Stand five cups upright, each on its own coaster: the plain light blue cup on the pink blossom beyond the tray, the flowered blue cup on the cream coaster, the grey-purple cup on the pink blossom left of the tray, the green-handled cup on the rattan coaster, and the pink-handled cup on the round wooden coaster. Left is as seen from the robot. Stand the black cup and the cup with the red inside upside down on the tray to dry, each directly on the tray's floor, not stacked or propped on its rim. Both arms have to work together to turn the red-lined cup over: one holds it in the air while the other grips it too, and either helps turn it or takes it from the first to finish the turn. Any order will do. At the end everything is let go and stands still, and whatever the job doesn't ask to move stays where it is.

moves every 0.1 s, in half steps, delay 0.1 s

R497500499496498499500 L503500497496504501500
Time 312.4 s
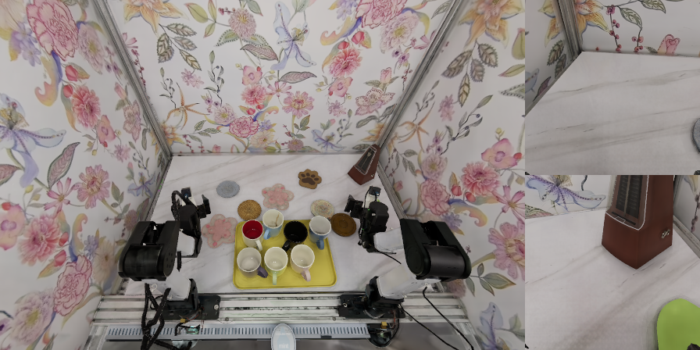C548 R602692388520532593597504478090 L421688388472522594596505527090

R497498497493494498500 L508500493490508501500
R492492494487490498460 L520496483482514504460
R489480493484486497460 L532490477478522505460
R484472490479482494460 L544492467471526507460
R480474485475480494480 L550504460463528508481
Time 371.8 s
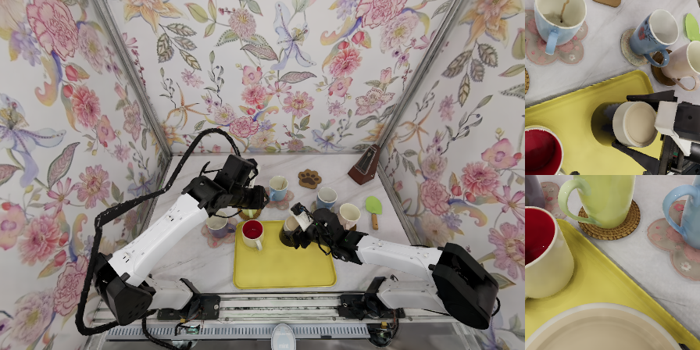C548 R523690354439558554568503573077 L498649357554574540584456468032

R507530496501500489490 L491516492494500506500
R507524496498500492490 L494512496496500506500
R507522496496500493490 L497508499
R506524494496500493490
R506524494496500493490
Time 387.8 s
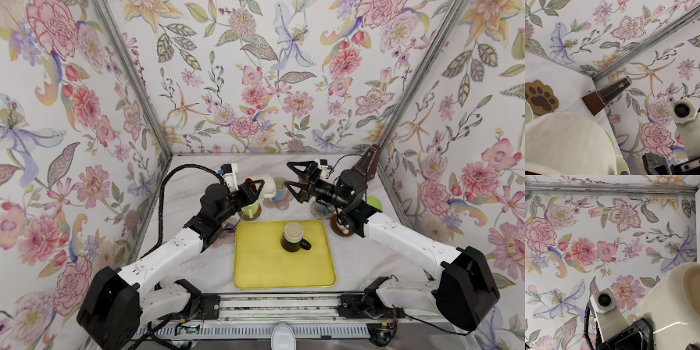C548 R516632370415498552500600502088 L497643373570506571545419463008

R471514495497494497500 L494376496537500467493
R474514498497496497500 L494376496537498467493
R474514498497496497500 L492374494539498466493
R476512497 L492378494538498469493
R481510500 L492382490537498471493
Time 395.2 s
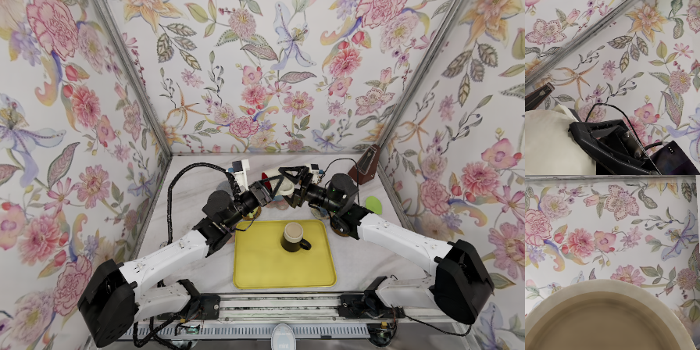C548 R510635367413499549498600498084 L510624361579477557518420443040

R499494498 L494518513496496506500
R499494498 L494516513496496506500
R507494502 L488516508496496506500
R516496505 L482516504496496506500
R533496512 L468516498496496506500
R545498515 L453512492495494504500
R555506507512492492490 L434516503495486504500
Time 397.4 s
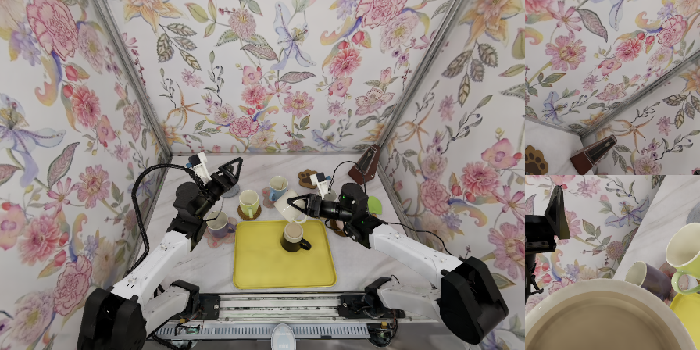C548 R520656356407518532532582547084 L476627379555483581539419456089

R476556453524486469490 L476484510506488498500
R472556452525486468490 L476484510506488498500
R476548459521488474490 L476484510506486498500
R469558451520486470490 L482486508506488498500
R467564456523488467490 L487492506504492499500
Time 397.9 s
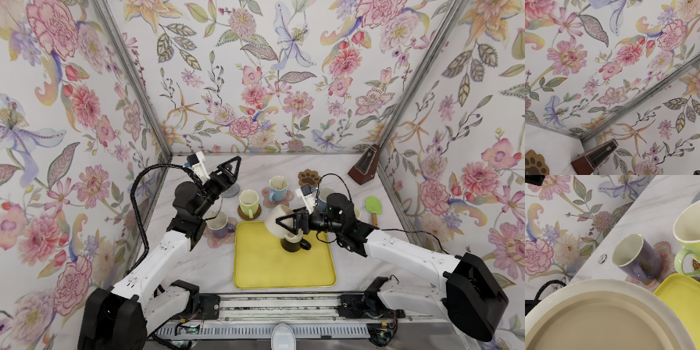C548 R512663347408528526538567564084 L474626380554482582540419456089

R474560466518490471490 L491496505
R468568460519488468490 L495498504
R465570463522488465490
R474558471520492470490
R467560464522488470490
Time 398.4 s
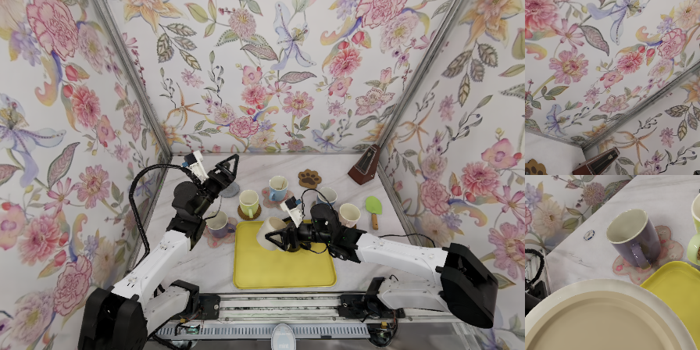C548 R504673339411539525543549576084 L473625380551480584541420456089

R465554469528488470490
R470542480524490475490
R465542478525486475490
R463530485529486478490
R467520490526490483490
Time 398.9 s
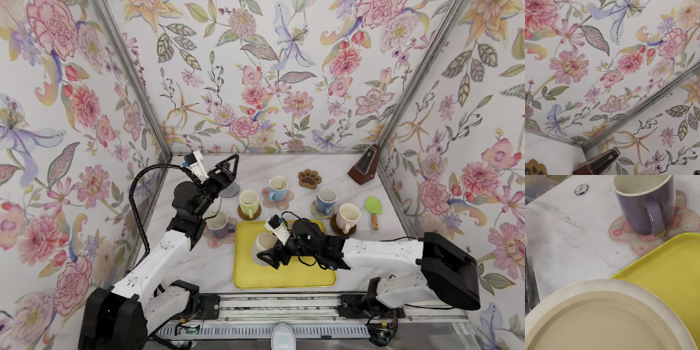C548 R498685332418553523543530585084 L473625381551480584541420456089

R470522487525488481490
R476520491524488484490
R475518495523490486490
R480516496519490487490
R484504497512492492490
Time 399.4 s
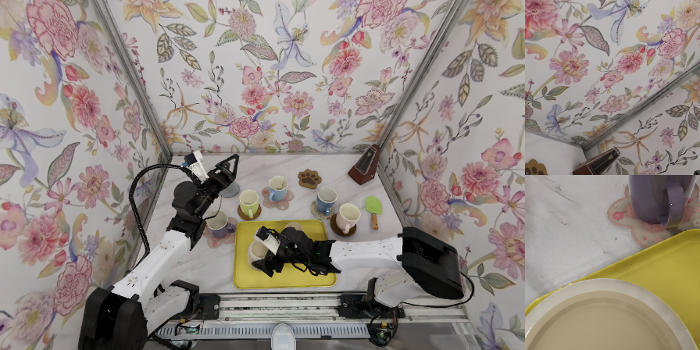C548 R494693329424560525540512591084 L473625381551480584541420456089

R485500501511494494490
R485498501510494497490
R489506497509494495490
R490510495508492493490
R490510495508492493490
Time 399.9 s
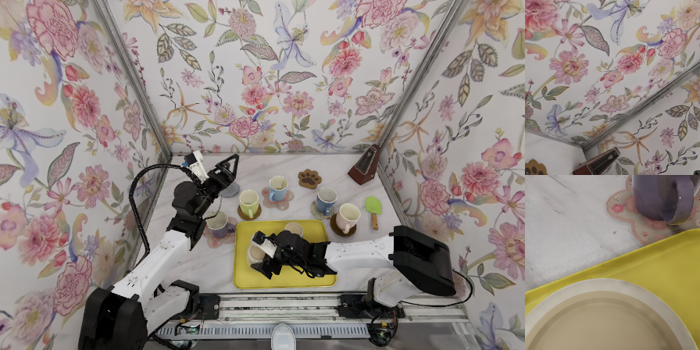C548 R492696329426562527537504593084 L473625381551480584541420456089

R488508496508492493490
R489502497505494496490
R489494497
R489490499
R489488499
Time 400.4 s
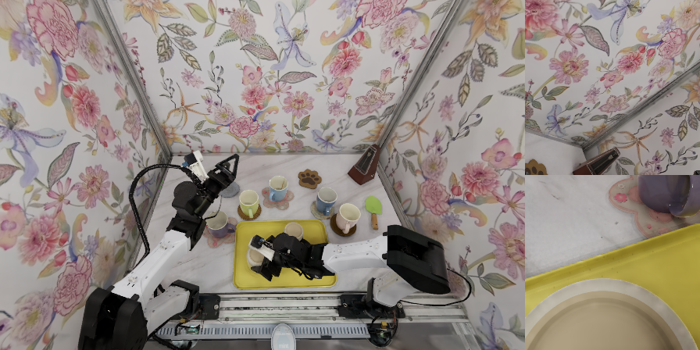C548 R492699329428564528535499594084 L473625381551480584541420456089

R491490499
R491490499
R493492498
R497498497
R501504496
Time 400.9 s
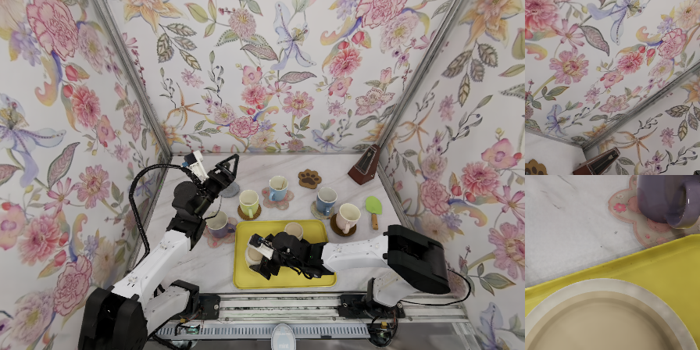C548 R491697329427562528535499594084 L473625381551480584541420456089

R503506495
R503506497
R503506497
R503506497
R503504497
R501502497
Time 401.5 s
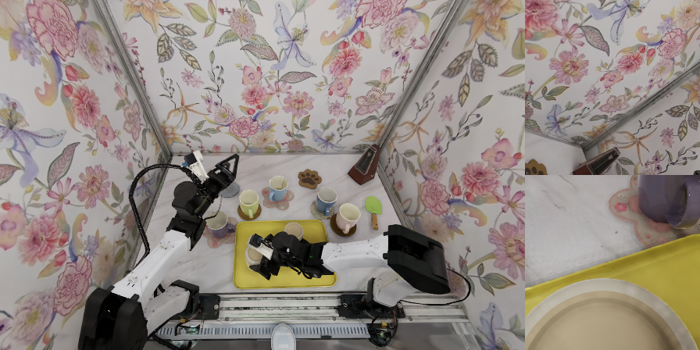C548 R491697329427563528535499594084 L473625381551480584541420456089

hold
hold
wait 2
R500506500
R499514498
R499520498
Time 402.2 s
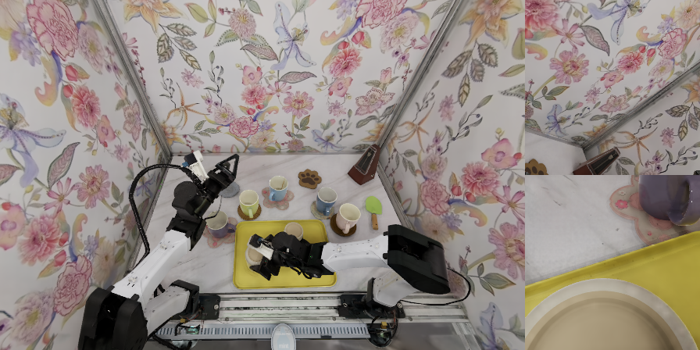C548 R491698329428564527534499594084 L473625381551480584541420456089

R499522498
R500518500
R500520500
R504524499
R506528498
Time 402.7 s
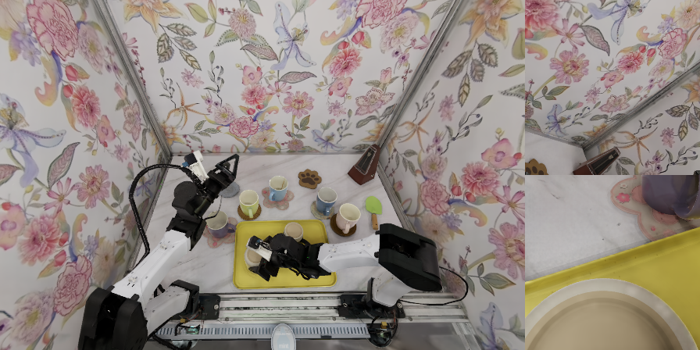C548 R490701329428564527534499594084 L473625381551480584541420456089

R508522498
R506512498
R506506498
R508508498
R508508498501502502514
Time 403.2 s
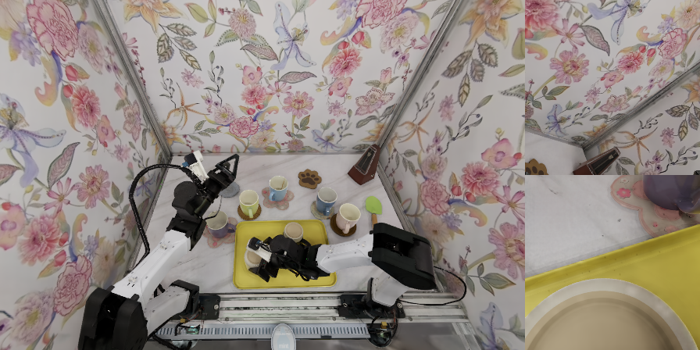C548 R490703329428564527534499594084 L473625381551480584541420456089

R510510497501502502506
R508508498500502500505
R511514496
R517522494497502490500
R517522494497502490500
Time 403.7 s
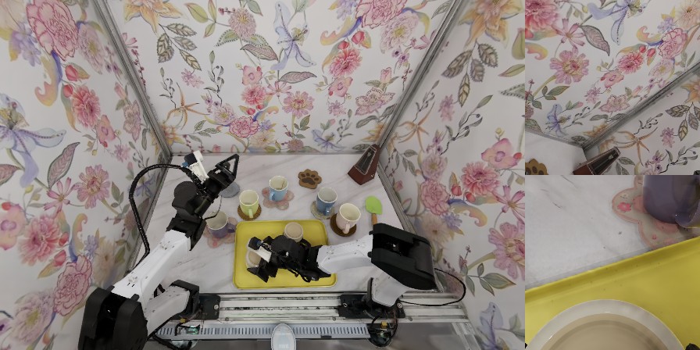C548 R489702329425560528534499594089 L473625381551480584541420456089

R519506494498502492500
R522488495498502492500
R532456489498502494500
R540428487
R555412501499508496500
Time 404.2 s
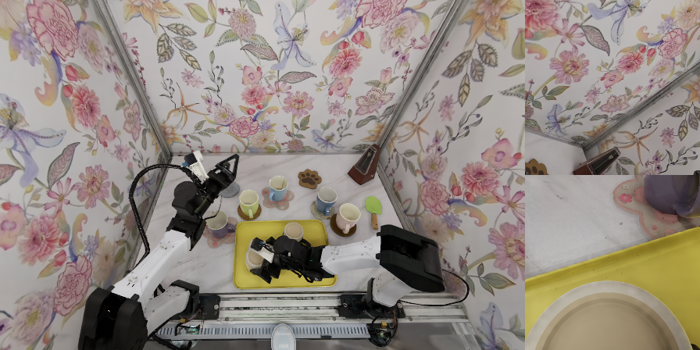C548 R492699328426561527534499594089 L473625381551480584541420456089

R570414513498516492500
R581416535494526489500
R584406552494532489500
R586396564494534489500
R588396562496532489500
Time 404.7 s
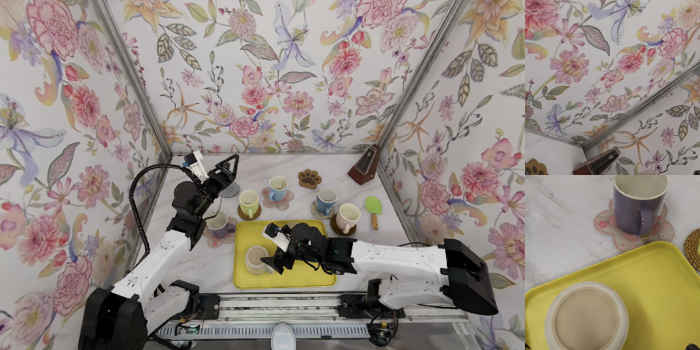C548 R503677331427558535543500590089 L473625381551480584541420456089

R591402559494530487500
R591408554494530487500
R593408554494528487500
R590404550494528487500
R590400548494526489500
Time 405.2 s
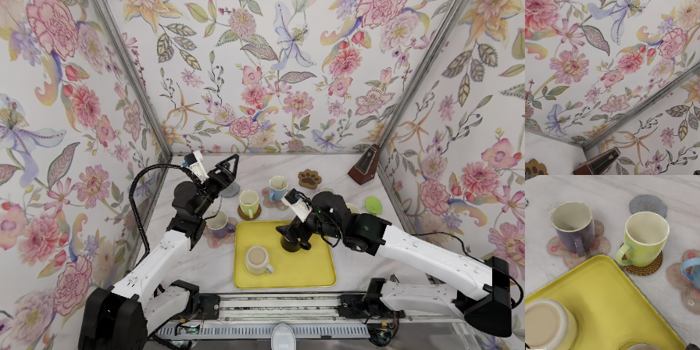C548 R517654345436559550561500579089 L473625381551480584541420456089

R588398545494526489500
R580418537492522488500
R568438528490518489500
R545476510490510489500
R527498498490502489500
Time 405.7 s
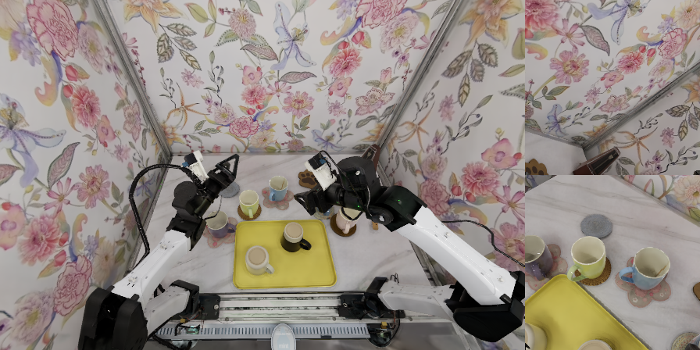C548 R531633356447558561575499566089 L473625381551480584541420456089

R513510489491498490500
R510504492494498494500
R509496495
R508492498
R506492498
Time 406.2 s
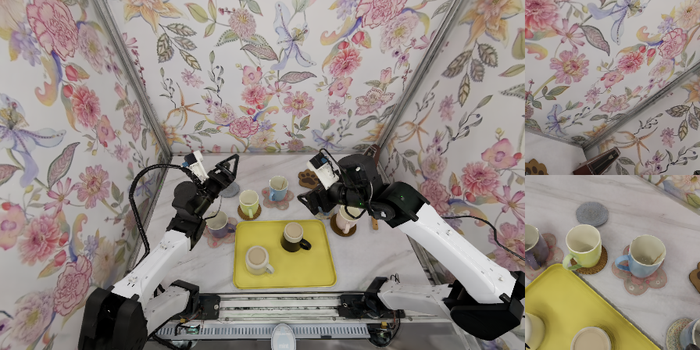C548 R533634355449563559575499566089 L473625381551480584541420456089

R502496499
hold
hold
hold
hold
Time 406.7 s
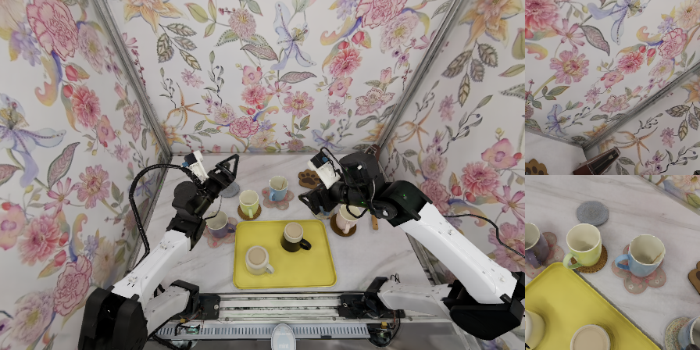C548 R533633355449563559575499566089 L473625381551480584541420456089

hold
hold
hold
hold
hold
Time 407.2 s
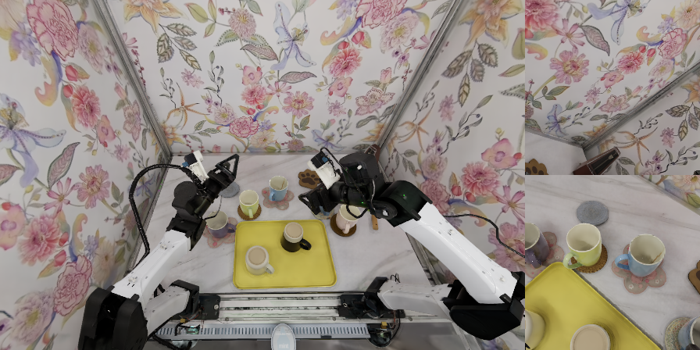C548 R533634355449563559575499566089 L473625381551480584541420456089

hold
hold
hold
hold
hold
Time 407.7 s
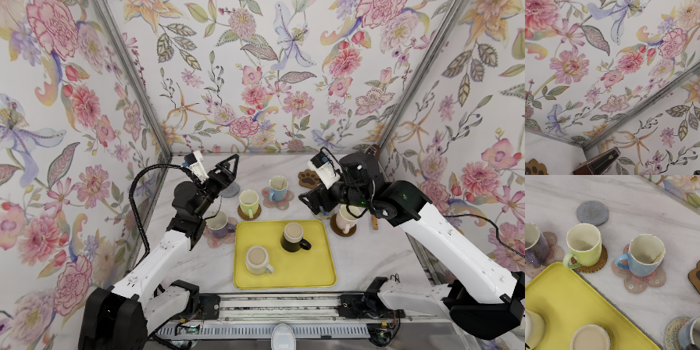C548 R533634355449563559575499566089 L473625381551480584541420456089

hold
hold
hold
hold
hold
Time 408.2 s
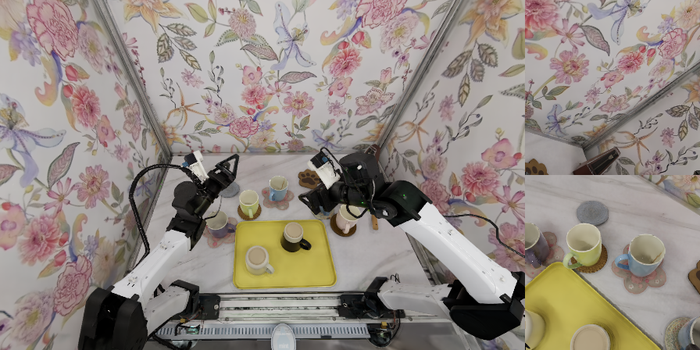C548 R533634355449563559575499566089 L473625381551480584541420456089

done
